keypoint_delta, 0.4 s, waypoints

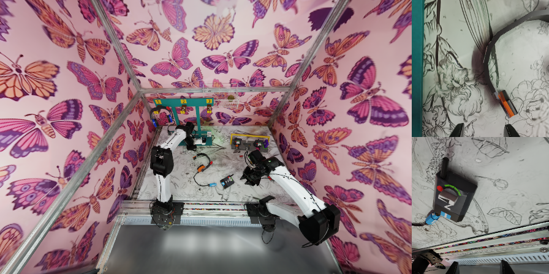R 220 737 242, -38 92 -4, 74 28 -61, 33. L -105 764 505, 27 96 5, 10 2 -99, 33. Camera 872, -2 78 63, 100 2 0

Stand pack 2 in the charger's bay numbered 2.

R482529522515510493500491463 L538527511498497477522499486
